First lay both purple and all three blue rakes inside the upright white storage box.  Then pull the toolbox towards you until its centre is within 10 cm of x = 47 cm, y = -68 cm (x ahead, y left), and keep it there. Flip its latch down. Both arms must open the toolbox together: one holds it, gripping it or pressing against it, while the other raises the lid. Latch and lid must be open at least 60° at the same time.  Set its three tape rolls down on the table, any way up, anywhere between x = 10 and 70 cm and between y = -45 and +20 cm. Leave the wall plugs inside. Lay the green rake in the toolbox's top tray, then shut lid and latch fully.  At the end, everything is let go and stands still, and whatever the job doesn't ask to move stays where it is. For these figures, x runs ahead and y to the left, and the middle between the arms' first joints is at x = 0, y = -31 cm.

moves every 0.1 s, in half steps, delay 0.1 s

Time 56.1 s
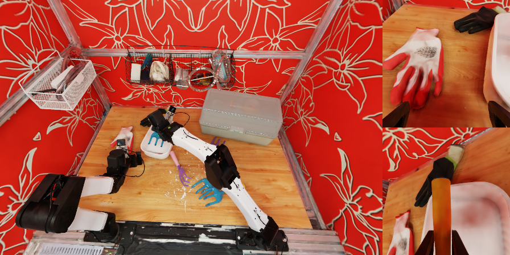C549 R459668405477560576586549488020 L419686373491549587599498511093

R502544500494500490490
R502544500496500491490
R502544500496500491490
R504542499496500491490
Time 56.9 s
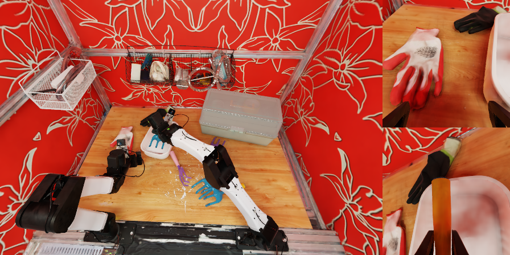C549 R459673405478563574588545487020 L419686373491549587599498511093

hold
hold
hold
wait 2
R489514504
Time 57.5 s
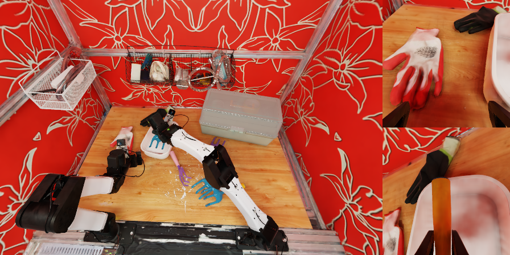C549 R459674405479563574588545487020 L419686373491549587599498511093

R478530505
R470544508
R468544507
R476520507
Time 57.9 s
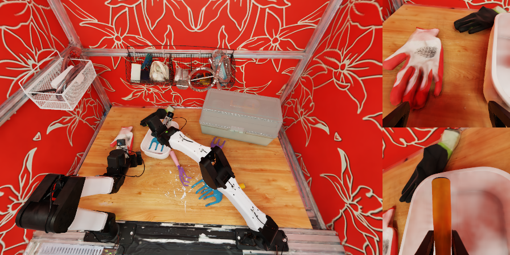C549 R457681405480564574589543487020 L419686373491549587599498511093

R486506507503502505490
R490500508503504507490
R490502508503504507490
R492502506503502507490
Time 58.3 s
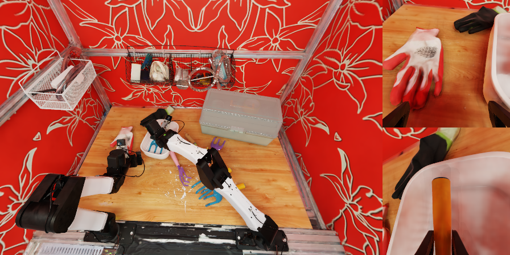C549 R455686405480565574590542487020 L419686373491549587599498511093

R492504506503502505490
R493502505503502507490
R493508503
R496518501
